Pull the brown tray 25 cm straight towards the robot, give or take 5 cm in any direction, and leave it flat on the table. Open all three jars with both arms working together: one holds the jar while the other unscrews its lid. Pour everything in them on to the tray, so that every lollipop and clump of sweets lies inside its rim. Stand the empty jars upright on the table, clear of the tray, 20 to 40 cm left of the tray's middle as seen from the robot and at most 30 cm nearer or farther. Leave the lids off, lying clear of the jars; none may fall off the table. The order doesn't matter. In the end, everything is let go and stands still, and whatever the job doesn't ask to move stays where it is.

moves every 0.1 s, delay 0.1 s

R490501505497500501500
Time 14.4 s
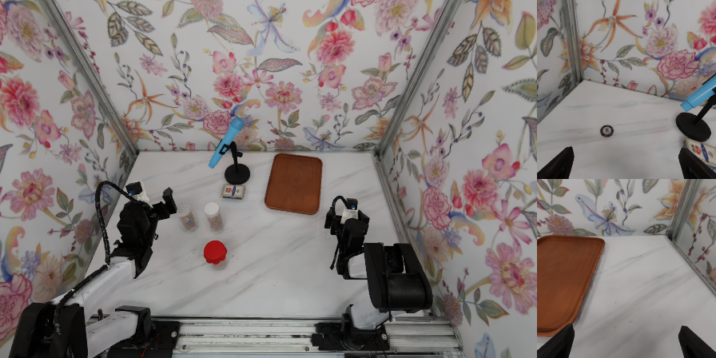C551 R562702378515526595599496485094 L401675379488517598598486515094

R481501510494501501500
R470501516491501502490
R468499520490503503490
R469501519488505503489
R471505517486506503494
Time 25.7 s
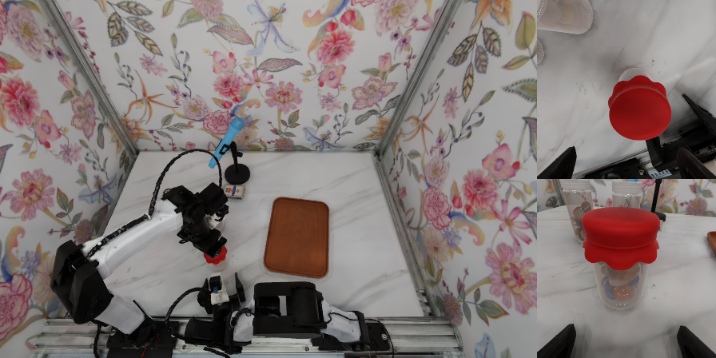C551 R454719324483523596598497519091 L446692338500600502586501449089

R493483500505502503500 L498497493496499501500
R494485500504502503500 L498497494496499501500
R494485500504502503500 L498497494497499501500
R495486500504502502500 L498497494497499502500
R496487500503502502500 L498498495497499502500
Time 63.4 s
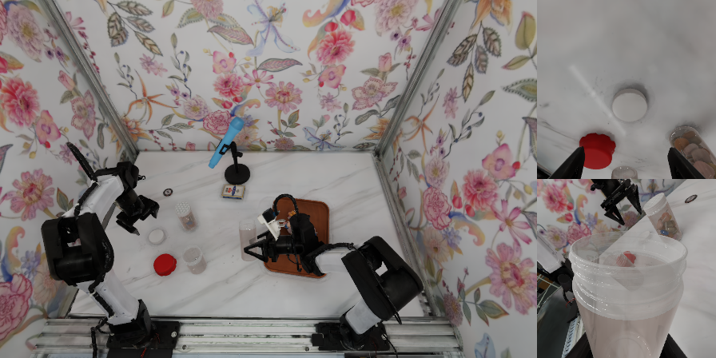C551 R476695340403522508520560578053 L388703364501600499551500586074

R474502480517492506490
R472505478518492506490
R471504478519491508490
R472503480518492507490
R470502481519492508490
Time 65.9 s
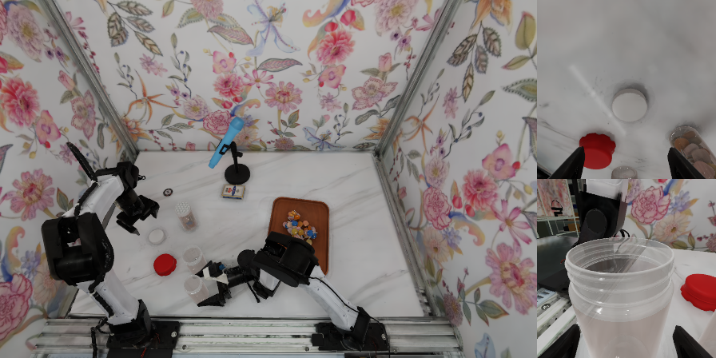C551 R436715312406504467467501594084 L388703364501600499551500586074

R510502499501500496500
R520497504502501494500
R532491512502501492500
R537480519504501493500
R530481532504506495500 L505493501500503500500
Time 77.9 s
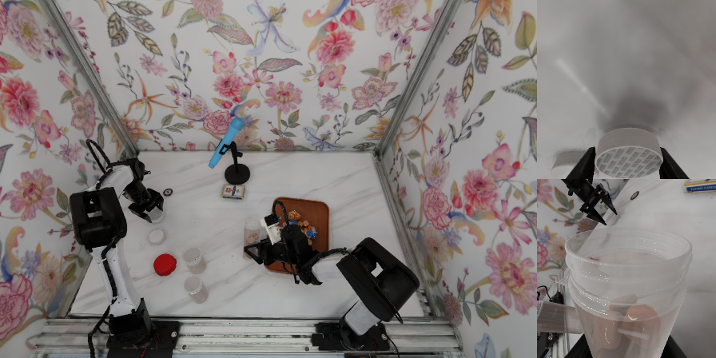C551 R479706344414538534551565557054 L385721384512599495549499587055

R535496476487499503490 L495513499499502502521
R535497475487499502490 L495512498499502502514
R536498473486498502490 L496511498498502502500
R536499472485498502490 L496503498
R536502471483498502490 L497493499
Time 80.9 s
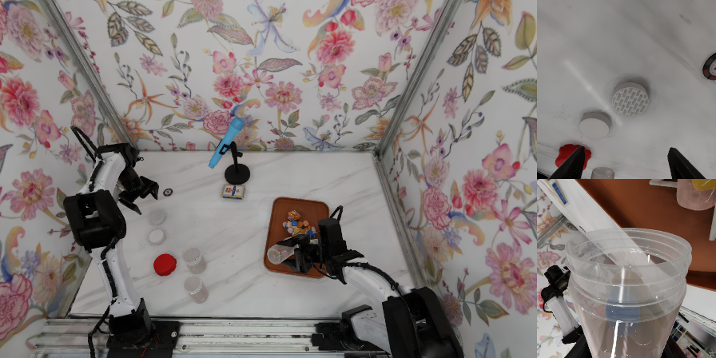C551 R501701338414545524512564424054 L383704384510599493551501586074

R499487508488504505490 L500502500
R499488507490503505490 L500502500
R499488509491503505490 L500502500
R500487511491504505490 L500502500
R500486511491504505490 L500502500
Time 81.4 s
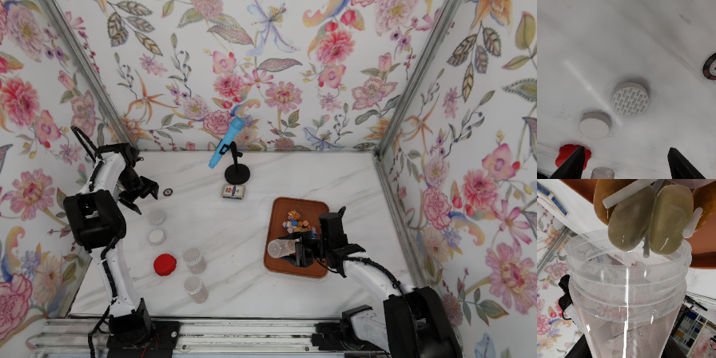C551 R502698340414545523504553415054 L383704384510599493551501586074

R500487510490504505490 L500502500
R500490508493503504490 L500502500
R499493506495502503490 L500502500
R499494505497501503490
R499494505 L500502500
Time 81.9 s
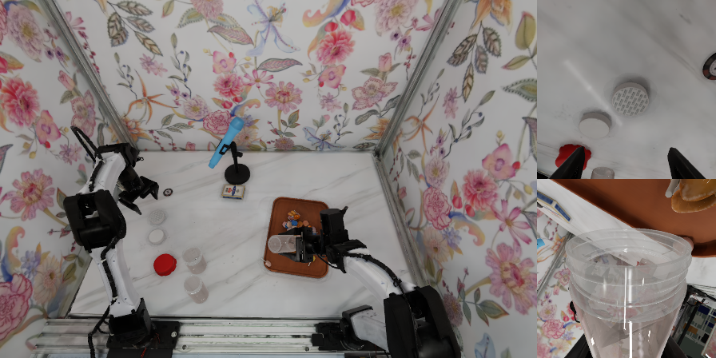C551 R502696342414545524499545411054 L383704384510599493551501586074

R499494505
R499494505
R499494505
R499495504
R499497503
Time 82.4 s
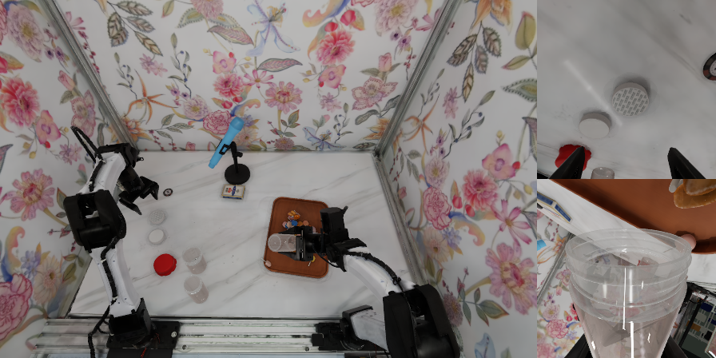C551 R502695343413544523498544410054 L383704384510599493551501586074

R499498502
hold
hold
hold
hold
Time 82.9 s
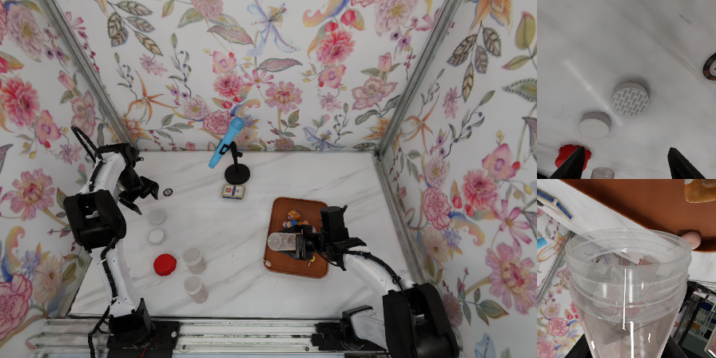C551 R502694343413543523498544410054 L383704384510599493551501586074

hold
hold
R500500500521490494490
R500500500542480489490
R501500500559472484490
R501501499568467482490
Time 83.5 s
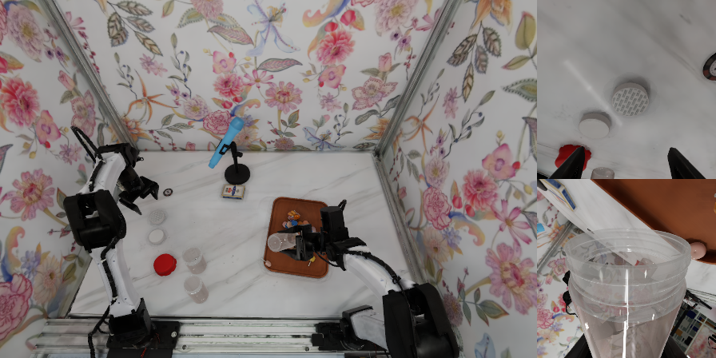C551 R502694343413543523509561421054 L383704384510599493551501586074

R500501499572465481490
R500501499574464480490
R500501499575464480490
R500501499576463480490
R490505504561476482490
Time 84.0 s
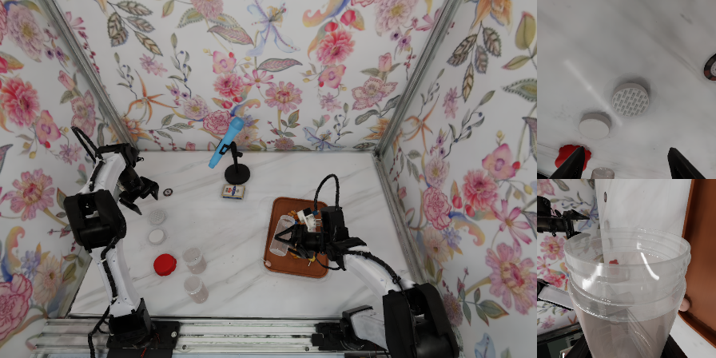C551 R502694344413543523546588512054 L383704384510599493551501586074

R479508510547489485490
R470513514537501487490
R468517518531509489490
R471516525530515490490
R473511530529518492490
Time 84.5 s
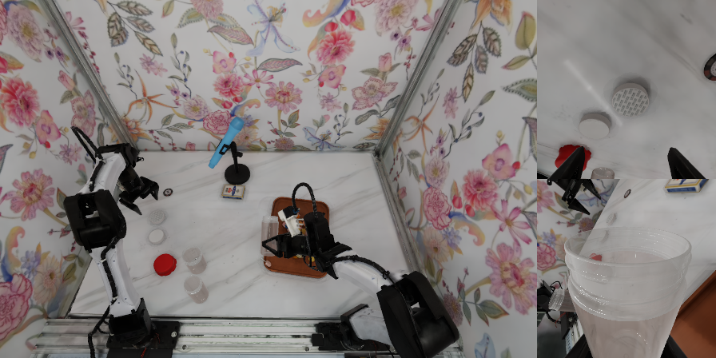C551 R491698345416544532554566552054 L383704384510599493551501586074

R474506532530519494490
R475504532530520495490
R476502531530520496490
R476498530531519496490
R474491532532519497490
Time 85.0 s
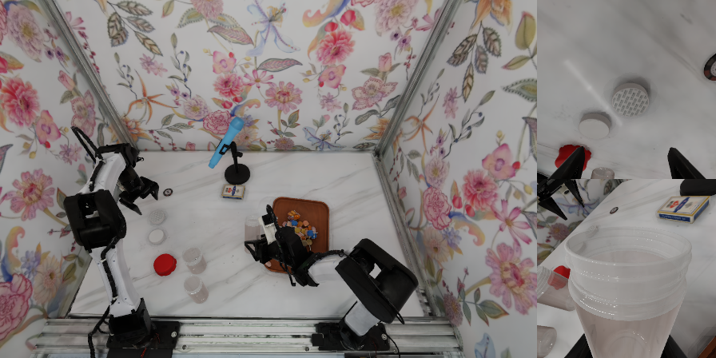C551 R478708352427541554568543560054 L383704384510599493551501586074

R472486532534518498490
R472486530533518498490
R474489527532518497490
R478491524530518497490
R483491521527517497490
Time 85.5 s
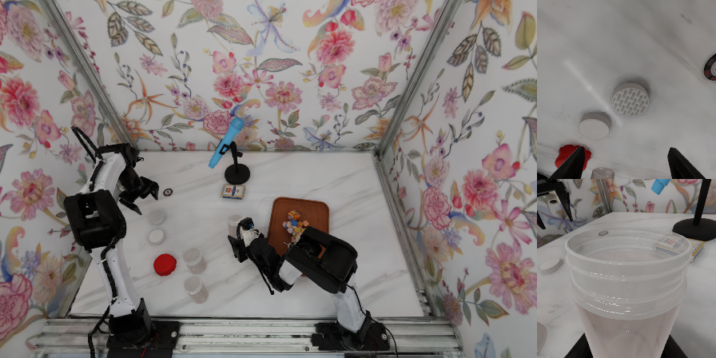C551 R461711362439522576579514560054 L383704384510599493551501586074

R490492516522515498490
R497496511516512499490
R501500506512509499490
R503505503508507499490
R503504500506506499490
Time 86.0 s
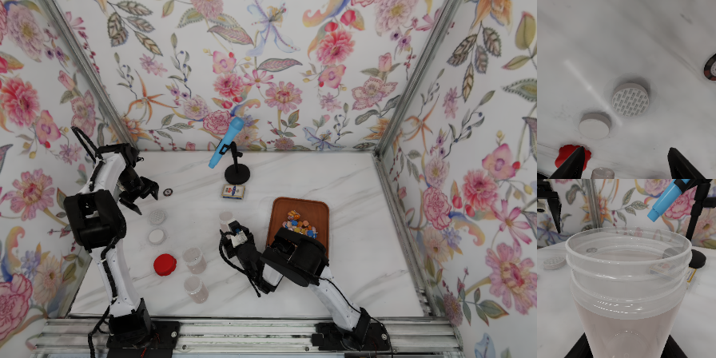C551 R457712367447509584585502553054 L383704384510599493551501586074

R503504498504505500490
R503504497503504500490
R503507497502503500490
R504510497501503500490
R504511497501503500490
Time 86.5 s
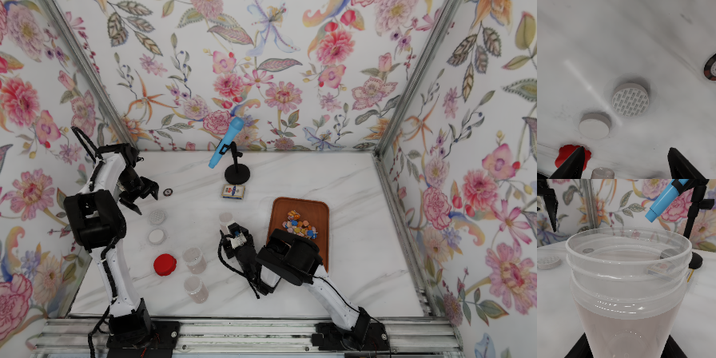C551 R457714367449506586586500552054 L383704384510599493551501586074

R504507497501503500531
R504504497501503500531
R504502497501503500521
R504502497
R504503497
